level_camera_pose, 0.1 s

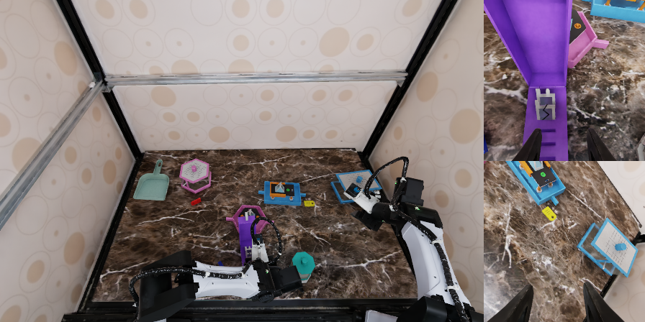R 383 710 431, -22 77 60, 64 -36 68, 51. L 49 840 313, -4 69 72, 100 -3 9, 43. Camera 907, -1 74 67, 100 1 0
R596677358478577560564464568051 L512710328496569572600497509043

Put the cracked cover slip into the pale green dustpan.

R596677358478577560564464568052 L508713330490564576599501511042
